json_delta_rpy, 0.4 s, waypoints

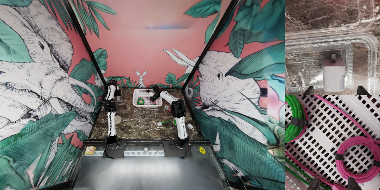R 477 -66 78, 26 30 -92, 71 -70 -3, 37. L 539 372 73, 19 1 -98, 8 -100 1, 55. Camera -119 63 900, 63 -1 -77, 0 -100 2

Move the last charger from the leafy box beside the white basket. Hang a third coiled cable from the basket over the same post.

{"right": {"position": {"x": 14.8, "y": 2.8, "z": -9.2}, "rotation": {"roll": -0.3, "pitch": -2.5, "yaw": -1.6}, "grip": 0.40}, "left": {"position": {"x": -0.9, "y": 1.1, "z": -5.3}, "rotation": {"roll": 0.4, "pitch": 0.6, "yaw": -0.1}, "grip": 0.57}}
